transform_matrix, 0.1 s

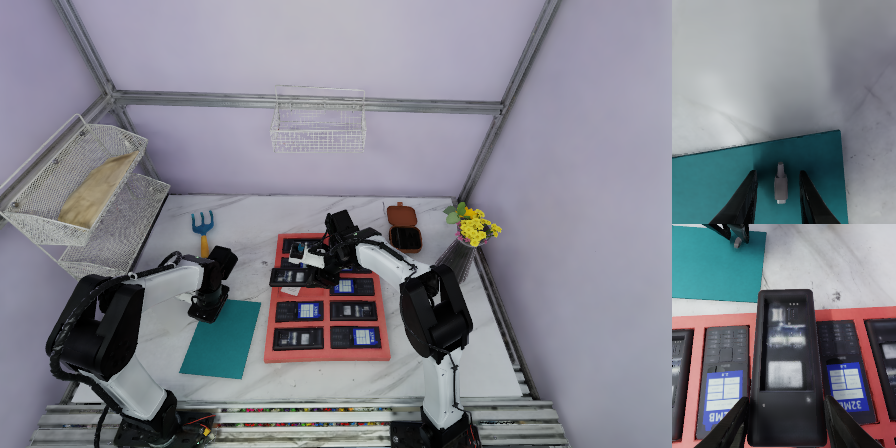R 363 9 101, 3 64 -77, 100 0 4, 55. L 277 283 20, 5 25 -97, 98 -21 -1, 32. Camera -98 -54 862, 65 0 -76, 3 -100 3
right matrix: -0.026 0.999 0.033 0.363 0.771 -0.001 0.637 0.009 0.636 0.042 -0.770 0.101; gripper: 0.055
left matrix: 0.202 0.978 0.047 0.277 0.946 -0.207 0.250 0.283 0.254 -0.006 -0.967 0.020; gripper: 0.032

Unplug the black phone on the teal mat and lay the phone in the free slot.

right matrix: -0.036 0.998 -0.052 0.368 0.781 0.060 0.621 -0.010 0.623 -0.018 -0.782 0.083; gripper: 0.040
left matrix: 0.204 0.978 0.043 0.275 0.947 -0.208 0.246 0.285 0.250 -0.010 -0.968 0.021
